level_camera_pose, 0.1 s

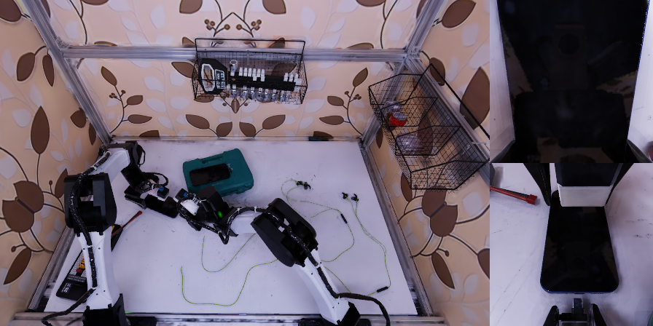R -215 868 485, -80 50 34, 40 0 92, 18. L -358 877 551, 14 99 -6, -38 0 -93, 71. Camera 890, 0 77 64, 100 0 0
R446717371420550534540500592018 L411719388514599494462500407071

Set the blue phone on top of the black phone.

R446718372421550534540500592000 L413719386516598492462499408031
